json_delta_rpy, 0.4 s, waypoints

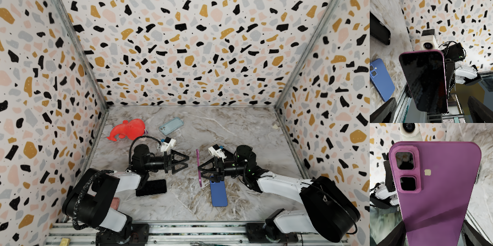R 196 -17 180, -2 99 -16, 3 -16 -99, 71. L 233 51 195, 5 -100 -2, -16 -2 99, 93. Camera -136 61 893, 64 -1 -77, -1 -100 1

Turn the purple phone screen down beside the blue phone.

{"right": {"position": {"x": -6.1, "y": 1.0, "z": -28.6}, "rotation": {"roll": -16.1, "pitch": 1.5, "yaw": -0.4}, "grip": 0.68}, "left": {"position": {"x": -5.8, "y": 36.6, "z": -36.0}, "rotation": {"roll": 14.7, "pitch": -11.4, "yaw": 8.7}, "grip": 1.00}}
